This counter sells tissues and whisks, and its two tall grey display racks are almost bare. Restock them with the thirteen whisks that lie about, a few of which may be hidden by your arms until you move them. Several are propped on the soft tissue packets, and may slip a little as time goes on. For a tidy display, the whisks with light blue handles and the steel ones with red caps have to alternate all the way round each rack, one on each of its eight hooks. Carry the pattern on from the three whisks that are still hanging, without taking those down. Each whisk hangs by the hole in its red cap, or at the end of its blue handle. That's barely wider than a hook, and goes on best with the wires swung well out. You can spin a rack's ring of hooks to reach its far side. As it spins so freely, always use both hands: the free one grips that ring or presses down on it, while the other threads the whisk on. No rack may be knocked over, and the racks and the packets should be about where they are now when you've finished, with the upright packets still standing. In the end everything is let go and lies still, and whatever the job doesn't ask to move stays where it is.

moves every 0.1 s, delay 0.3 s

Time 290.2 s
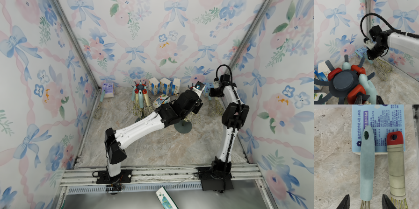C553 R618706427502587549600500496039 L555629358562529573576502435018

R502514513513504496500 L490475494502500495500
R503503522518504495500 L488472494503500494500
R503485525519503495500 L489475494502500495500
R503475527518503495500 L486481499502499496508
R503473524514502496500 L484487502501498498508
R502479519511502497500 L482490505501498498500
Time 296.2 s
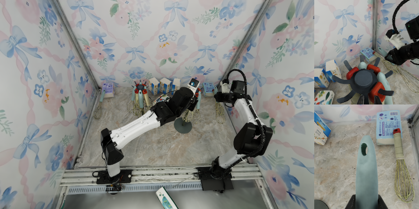C553 R607676397491571570599510503023 L550627361559529576579501439014

R486477466507494504490 L511500496500503500506
R484476465507494504490 L511499496500503499506
R485483468505494504490 L510500496
R482481465505494504490 L508502495
R480481464506493505490 L506503495
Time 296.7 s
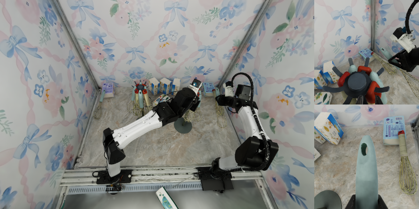C553 R604668386485564575599514508023 L552627361559528575578501438017

R483486468504494504490 L505502495
R480483466505494505490 L505502496
R477482466505494505490 L505502496
R480487469504495505490 L504502496
R477485468505494506490 L500495495500501499500
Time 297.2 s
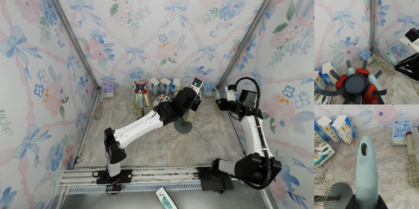C553 R598661375478559578597517514023 L553627361560527575578501438019

R474484467505494507490 L495488493501501498500
R477489471503495507490 L494486494
R472485471504494507490 L489479494502500496500
R468484471504493507490 L485472493503500495500
R472489475503494506490 L484471493503500495500
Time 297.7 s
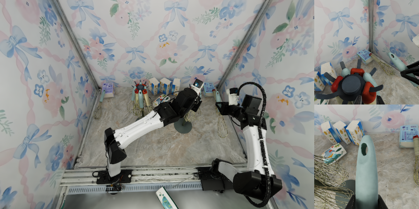C553 R592655365473552581596520519023 L554627360561527575577501437019

R471487473503494507490 L484473493503500495500
R470486473504495507490 L486476494502500496500
R474490477502495506490 L488480495502500496500
R474488476503496506490 L487483498502504497507
R475487477503498506490 L486484500502507498507
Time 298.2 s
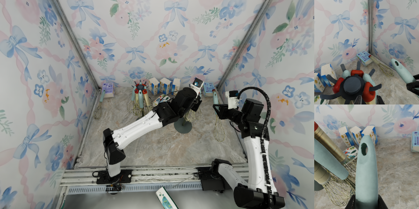C553 R584648357466545582594523526023 L553624359561526575577500436019

R478489480503498505490 L486485500502507498500
R479488481504499505490 L482487505503511499500
R479485480505500505490 L482490507503515500500
R481487484504500505490 L483492506503514500500
R482485489506501505490 L484490504504517500500
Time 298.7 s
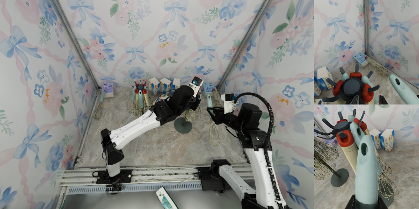C553 R570642347454538580588528537023 L552622358567524571573499432026

R486484494507503505490 L487491500504520500500
R487483496508502505490 L487490499504518500500
R491484500508503506490 L485490501504520500500
R494486505508504506490 L486490499504522500500
R496488505507503505490 L487490498504519500500
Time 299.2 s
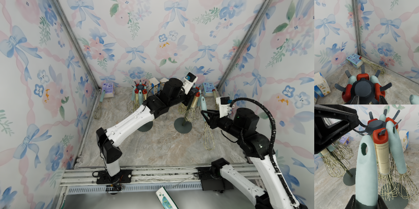C553 R559638340446533577584531545023 L548622363577525558560500420026

R500491507506503504490 L490492498504517501500
R504493510505503503490 L494499496502515502500
R505497511504502502490 L495504499501514503500
R504499511503501502490 L493508502500512504500
R503498508503500502490 L493508503500510503500
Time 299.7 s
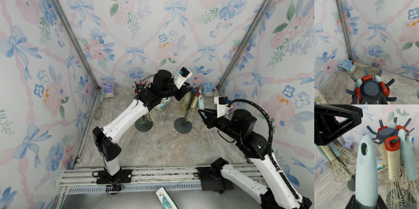C553 R555636341445528579583532546023 L544618365588521542543502410026

R500496503504499502490 L492507502500510503500
R500494501504499501490 L492506502500511503500
R500494499504499501490 L492504502500509503500
R501494499504499501490 L493505501499506503500
R501494499504499501490 L495507499499503503500
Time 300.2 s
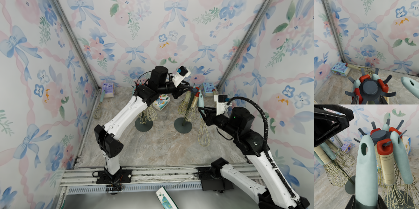C553 R556637344447528580584533543023 L543618366593521530530504405026

R501494499504499501490 L495506499499502502500
R501495499504500501490 L495506501
R501496499 L495506501
R501497499 L495506502
L496505502
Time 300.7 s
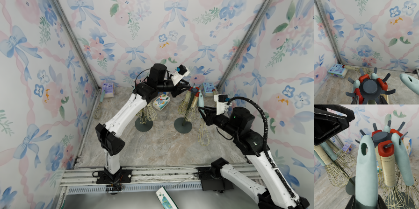C553 R556636344446526580583533545023 L542618366594522525524505403026

L498504501
L499503499
hold
hold
L499496499
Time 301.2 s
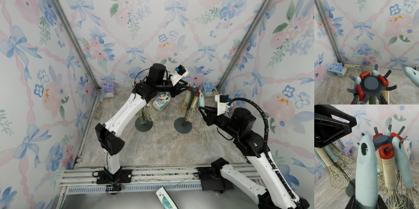C553 R556635344446524581583533546023 L541619367594523524524504403026

L499495499
L499495499
L499495499
L499495499
L499495499
L500498502500500500500
L501502504
L503506506499500501500
L505512508498500502500
L507516510497500502500
L508521512496500503500
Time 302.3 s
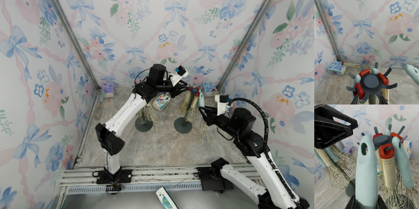C553 R556635344446524581583533546023 L541621367594524524524504403026

L508520511496500503500
L506516509497500502500
L505511506
L504508505
L504508505
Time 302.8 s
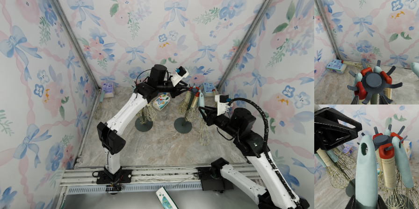C553 R556635344446524581583533546023 L542623368594526524524502403026

L504508505
L504508505
L503506501499500501488
L502502496499501500488
L501498491500501500493
L501498488
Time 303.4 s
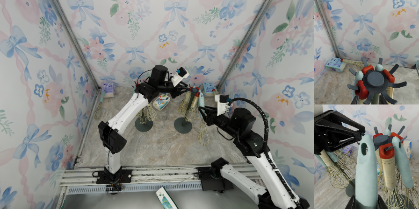C553 R556635344446524581583533546023 L543626369593527523524501403023

L501498488
L500496487500502500500
L501491483
L501490483
L500490484
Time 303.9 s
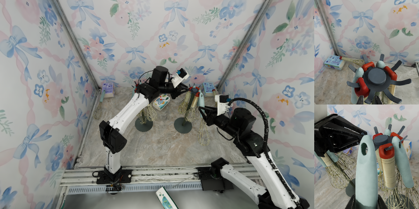C553 R556635344446524581583533545023 L543628370593529523524500403014

L498489485
L498488486
L498487486
L498488488
L499491492
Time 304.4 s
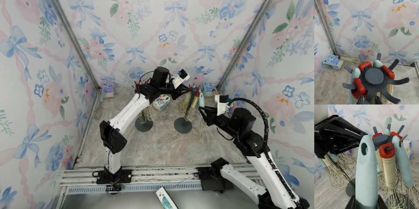C553 R556635344446524581583533545023 L544629369593529522523499403014

L499497497500500500486
L500503502499500500486
L501505503
L501505503
L501505503
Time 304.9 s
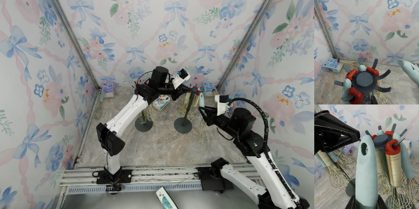C553 R556635344446524581583533545023 L543624365594527522522501402006

L501505502
L501505502
L502504501
L502505501
L501504501
L501504501
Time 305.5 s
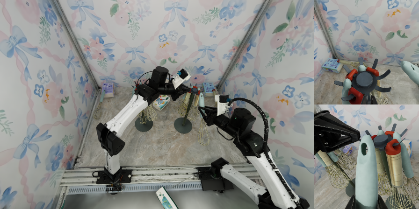C553 R556635344446524581583533545023 L543624365594527522522501402005

L501504501
L501504501
L501504501
L501504501
L501504501
L501504501
L501504501
L501504501
L501504501
R505501506499502499490 L501502501
R509501511498505499490 L501500501500500500496
R509501511498505499490
R504501508498503499490
R501499505
R500499504500500500490
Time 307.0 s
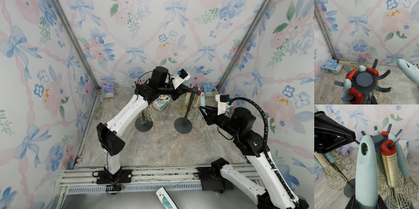C553 R558636346449525582584533542023 L544624365594526521521501402005

R499501505499500500490
R499503507498500499490
R498505508
R498504507498500499490
R498503506
R498504506498500499490
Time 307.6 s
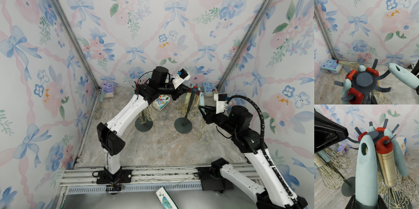C553 R558638348450528582585533540023 L544624365594526520521501402005

R498503506
R499502505
R499501504
R499501504
R499501504
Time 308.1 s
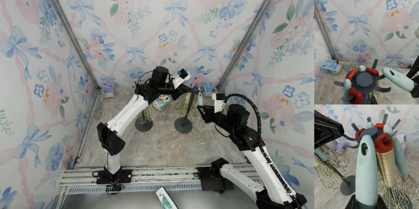C553 R557640349451531581586533539023 L544624365594526520521501402005

R499501504
R499501503
R499501503
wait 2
L500500498
L500500498
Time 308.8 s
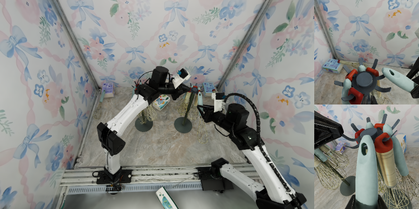C553 R557640350451531581586533539023 L544624366594526522522501403005

L500500497
L500500498
L500500498
R501502501502495501490 L500500498
R502504502505490503490 L500500498
R502506504509485504490 L500500498
R501507505512482505490 L500500498
R500507506514483506490 L500500498
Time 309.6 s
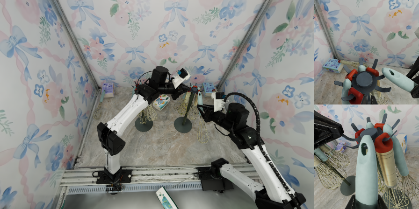C553 R557640351448531580585533542023 L544624366594526522523501403005

R499507506516485507490 L500500498
R496505507519490508490 L500500498
R495502508522495509490 L500500498
R494501508522498510490
R494500508520500510490
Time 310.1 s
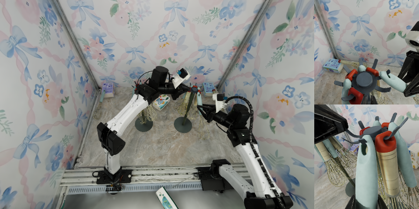C553 R558645354432516571572531562023 L543624366594526522523501403005

R496498505514500508517
R497496501508501506517
R499495498504501504515
R500492496503501503500
R500492495503501503500
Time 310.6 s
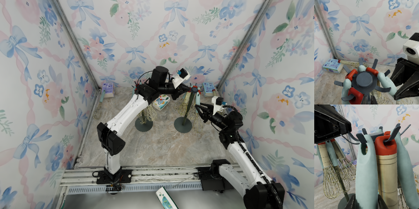C553 R557647358429494570568522570024 L543624366594526522522501403005

R500494495502501503500
R508495483 L498500501
R517498473 L497500502500499501496
R516500475 L497500502
R523510488493501497500 L497500501
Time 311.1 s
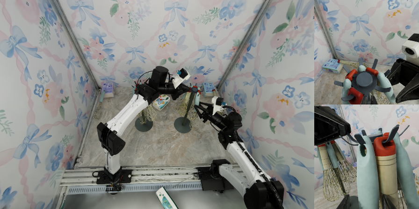C553 R557647358429491570567522571039 L543624366594526522522501402005

R528522501487502495500 L497500503
R532528507483503495500 L496500504
R527523512484503494500 L497500504
R522520518485501493500 L497500504
R523521525485503492500 L497500504
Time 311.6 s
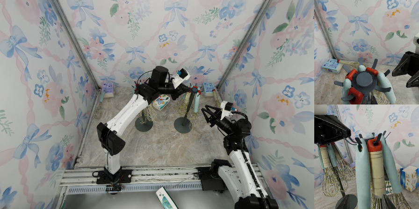C553 R567647352434491575572521566039 L543624365594527521521501402005

R517518518489502494500 L497500504
R518519517489503493500 L498500504
R522517518489504492500 L499500503
R529515525488506491500 L500499502
R522512518491505493500 L500500502
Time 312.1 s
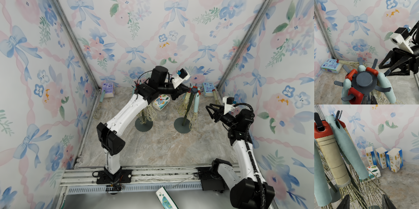C553 R577654361439509579578528557039 L543624365594527520520501402005

R522518518489505493500 L500500503500498500514
R524518518489506492500 L500500503500498500509
R531517526488507491500 L500499503500498500506
R524514519490506493500 L501493504503498497500
R524516518489506493500 L502490505504498496500
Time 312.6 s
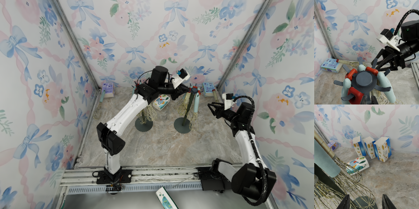C553 R585661370446525580583528548039 L543625365594528520520500402011

R526517519488506493500 L502490505505498496500
R531518526487507492500 L502490505504498497500
R525516517489506494500 L501492503503498497500
R525518516488506493500 L501494502
R527517517488506493500 L501496500
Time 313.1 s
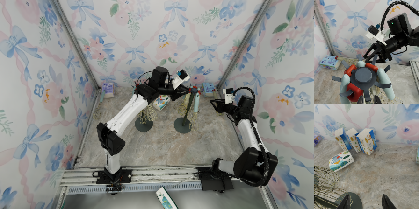C553 R592665379454538580589526539039 L543626365594530520521499402014

R532518525486507492500 L500497499
R525517516489505494500 L499498499
R525519515488506494500
R527519516487506494500
R533520524485508492500 L499500498
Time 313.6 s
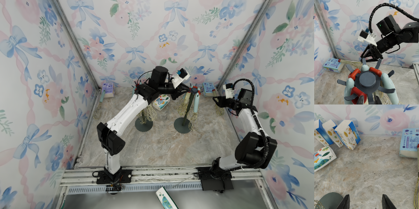C553 R602671390465552578594522528039 L543625366594527522523501403014

R524517516488505494500
R524521513487506495500 L499499498
R524521514486506494500 L499496498
R530522522485507493500 L499496498
R522520514487505495500 L498496498
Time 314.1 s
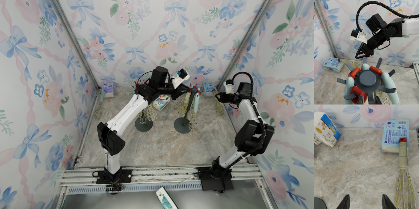C553 R612678400477565573597516516039 L543626366594527522523500403014

R522523511486505495500 L500497497
R522524512484505495500 L502498496500501500500
R527524521484506494500 L503500495
R519523513486504496500 L503501496
R515531509486504497500 L504501495500502501500
